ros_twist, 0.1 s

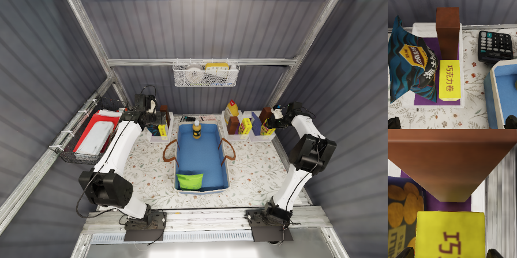R 515 -478 134, 55 4 -83, 4 -100 -2, 60. L 459 269 281, 71 -2 -71, -3 -100 0, 88. Camera -50 61 797, 63 -1 -77, -2 -100 -1

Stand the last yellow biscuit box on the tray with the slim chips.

right_twist: {linear: {x: -0.040, y: -0.011, z: 0.055}, angular: {x: 0.04, y: 0.07, z: 0.00}}
right_gripper: {position: 0.060}
left_twist: {linear: {x: 0.000, y: 0.000, z: 0.000}, angular: {x: 0.00, y: 0.00, z: 0.00}}
left_gripper: {position: 0.089}
